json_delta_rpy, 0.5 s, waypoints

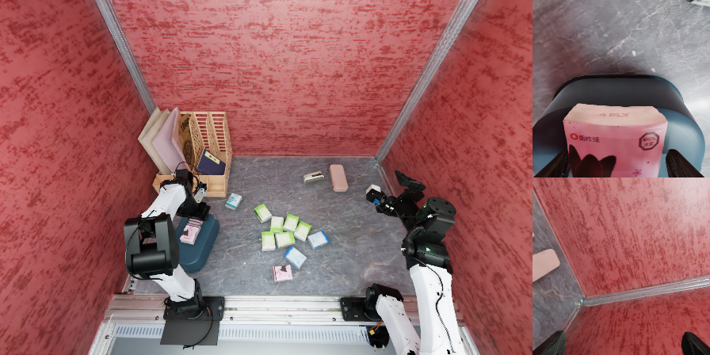R 300 -332 340, 99 6 -11, 13 -29 95, 82. L 318 343 87, 12 -3 -99, -22 -98 0, 68. Camera -120 59 879, 63 0 -77, 1 -100 0

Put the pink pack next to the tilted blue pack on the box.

{"right": {"position": {"x": 0.0, "y": 0.0, "z": -0.1}, "rotation": {"roll": 0.1, "pitch": 0.1, "yaw": 0.0}}, "left": {"position": {"x": -3.6, "y": -6.4, "z": 40.5}, "rotation": {"roll": 0.0, "pitch": 0.2, "yaw": -1.4}, "grip": 0.77}}
